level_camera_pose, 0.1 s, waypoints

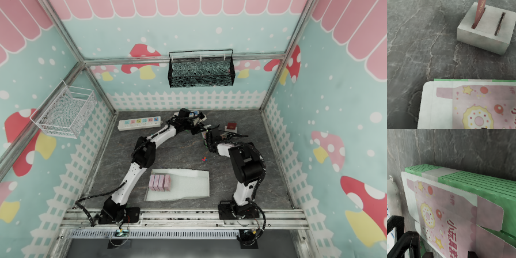R 82 869 585, -14 68 72, 13 74 -66, 25. L 46 866 661, 83 50 23, 27 -1 -96, 34. Camera 922, -2 80 60, 100 2 0
R520717396486568572513574434025 L511716415583550523527499404034

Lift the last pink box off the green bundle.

R519711400484561578512580441026 L511721415583551523527498404033
